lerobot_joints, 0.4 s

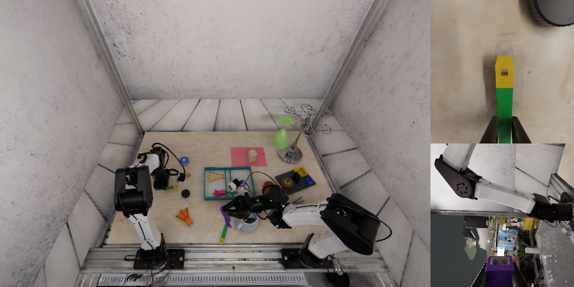R joints 48 85 22 74 -55 100, 118 37 228, -23 97 11, -3 10 -99, 23. L joints 5 107 69 -53 1 90, 322 337 28, -1 -1 -100, -99 -10 1, 12. Camera -144 76 886, 67 0 -74, 0 -100 0
{"right_j1.pos": 48.3, "right_j2.pos": 85.1, "right_j3.pos": 22.2, "right_j4.pos": 73.6, "right_j5.pos": -55.0, "right_j6.pos": 99.5, "right_grip.pos": 24, "left_j1.pos": 5.3, "left_j2.pos": 107.0, "left_j3.pos": 69.2, "left_j4.pos": -52.5, "left_j5.pos": 0.9, "left_j6.pos": 90.0, "left_grip.pos": 13}

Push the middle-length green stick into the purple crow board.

{"right_j1.pos": 47.6, "right_j2.pos": 86.0, "right_j3.pos": 22.2, "right_j4.pos": 74.0, "right_j5.pos": -56.0, "right_j6.pos": 100.1, "right_grip.pos": 0, "left_j1.pos": 3.1, "left_j2.pos": 87.2, "left_j3.pos": 60.7, "left_j4.pos": -51.1, "left_j5.pos": 9.4, "left_j6.pos": 96.0, "left_grip.pos": 0}
